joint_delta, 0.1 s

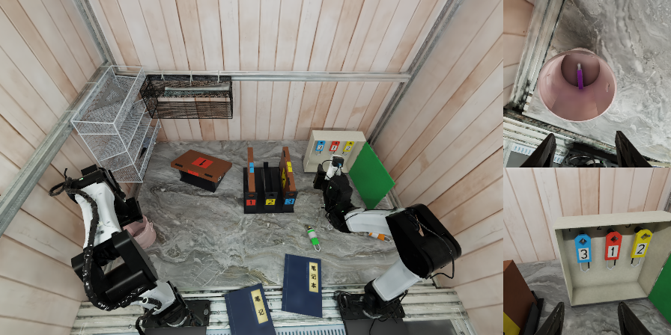R joints 21 96 37 51 28 6, 443 -228 177, 98 -15 -15, -16 -99 -3, 52. L joints 34 88 78 -76 2 6, 237 458 166, 6 1 -100, 46 -89 2, 56. Camera -106 90 878, 62 -3 -78, -4 -100 1

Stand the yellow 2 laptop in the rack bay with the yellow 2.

R535452572262510553499 L485428458541529525501
